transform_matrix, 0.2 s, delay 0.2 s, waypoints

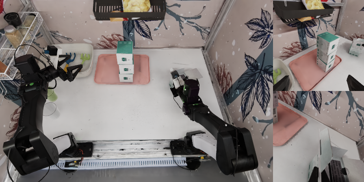R 336 -250 154, 92 14 -35, 28 -88 38, 2. L 331 262 319, 71 -68 -19, -68 -73 2, 88. Camera -172 -15 867, 53 -2 -85, -2 -100 1
right matrix: 0.259 0.281 0.924 0.336 0.452 -0.881 0.141 -0.250 0.854 0.381 -0.355 0.154; gripper: 0.002
left matrix: 0.151 -0.684 0.714 0.331 -0.109 -0.729 -0.675 0.262 0.982 0.024 -0.185 0.319; gripper: 0.088

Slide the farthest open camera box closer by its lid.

right matrix: 0.250 0.251 0.935 0.334 0.435 -0.892 0.123 -0.253 0.865 0.376 -0.332 0.156; gripper: 0.000
left matrix: 0.155 -0.684 0.713 0.330 -0.109 -0.729 -0.676 0.262 0.982 0.027 -0.188 0.319; gripper: 0.089
